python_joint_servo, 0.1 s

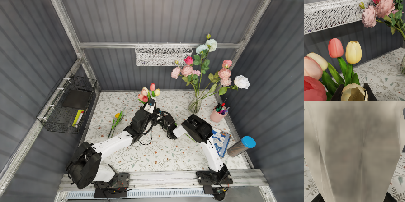R joints 39 133 59 69 -4 -1, 430 65 76, 73 68 -10, 68 -73 0, 62. L joints -41 80 45 34 -19 12, 371 57 289, 93 -37 -2, -37 -91 -21, 26. Camera -110 74 887, 64 -1 -77, -2 -100 0
right.servo_j([0.675, 2.323, 1.036, 1.198, -0.064, -0.014])
right.gripper.move(0.062)
left.servo_j([-0.718, 1.390, 0.777, 0.602, -0.340, 0.213])
left.gripper.move(0.026)

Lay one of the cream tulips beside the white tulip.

right.gripper.move(0.052)
left.servo_j([-0.729, 1.357, 0.811, 0.526, -0.350, 0.207])
left.gripper.move(0.015)
